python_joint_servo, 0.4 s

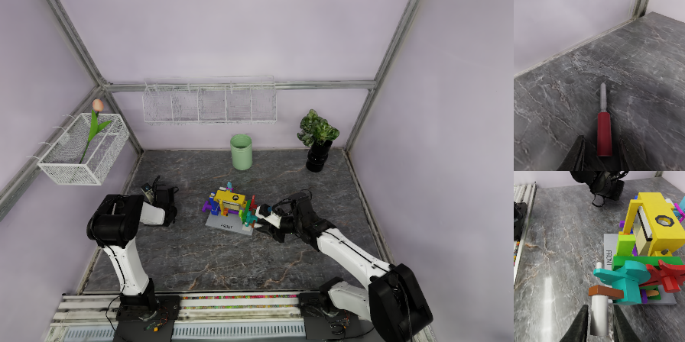R joints 25 67 35 -10 -42 -32, 227 -75 144, 22 84 -50, 97 -25 1, 26. L joints -3 114 42 32 -42 -28, 419 399 17, 59 64 -49, 74 -68 0, 30. Camera -117 -55 878, 63 -1 -77, -2 -100 0
right.servo_j([0.439, 1.168, 0.604, -0.179, -0.737, -0.552])
right.gripper.move(0.026)
left.servo_j([-0.046, 1.985, 0.736, 0.562, -0.741, -0.490])
left.gripper.move(0.030)

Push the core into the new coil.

right.gripper.move(0.025)
left.servo_j([-0.039, 2.008, 0.746, 0.583, -0.720, -0.477])
